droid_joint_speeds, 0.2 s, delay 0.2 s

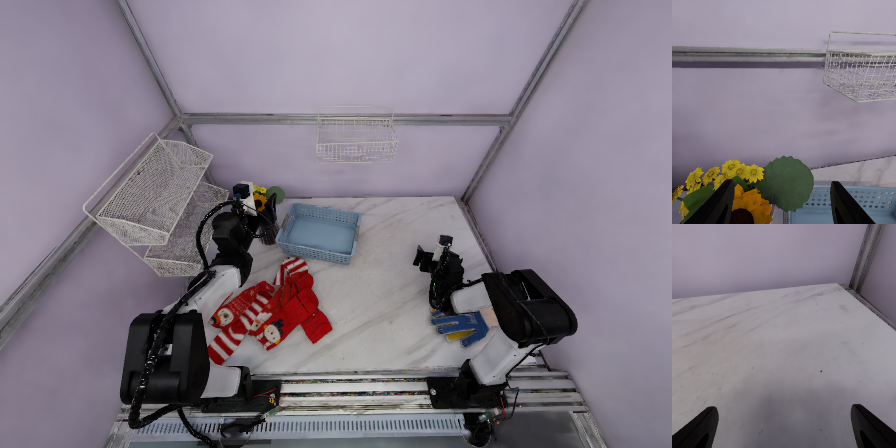R joints 4 102 25 58 14 5, 417 -305 67, 94 -16 -31, -17 -98 -1, 92. L joints -1 85 49 40 11 0, 468 265 295, 98 -21 7, -21 -98 0, 65. Camera -55 57 795, 63 -1 -77, -2 -100 1

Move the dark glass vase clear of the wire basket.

[0.00, 0.00, 0.00, 0.00, 0.00, 0.00, 0.00, 0.26, 0.52, -0.40, 0.93, 0.21, 0.06, 0.15]
